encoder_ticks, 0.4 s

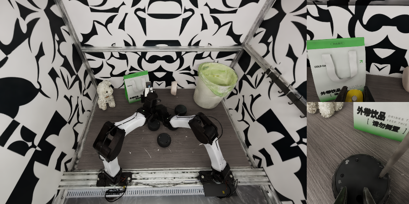R joints 42 130 81 19 -4 -3, 439 113 57, 59 64 -50, 74 -68 0, 22. L joints -34 101 69 26 -42 -4, 482 110 270, 99 12 -11, 12 -99 0, 22. Camera -129 98 898, 63 -3 -78, -2 -100 2
2530,3525,2970,2269,2003,2017,22,1663,3195,2833,2341,1573,1998,22

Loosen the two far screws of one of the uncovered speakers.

2530,3531,2971,2242,2003,2016,22,1662,3177,2943,2296,1538,2008,0
